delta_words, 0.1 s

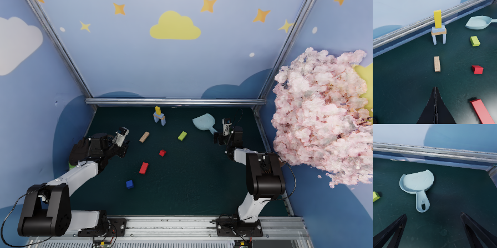R 225 799 556, -11 51 85, 99 -3 15, 95. L -307 769 466, 32 56 76, 87 14 -47, 0. Camera 894, 1 79 61, 100 -1 0

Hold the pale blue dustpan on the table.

R left 20 down 6 away 17 tipnear 4 ccw 8 L right 23 up 4 near 11 tipnear 6 cw 14 tipleft 3
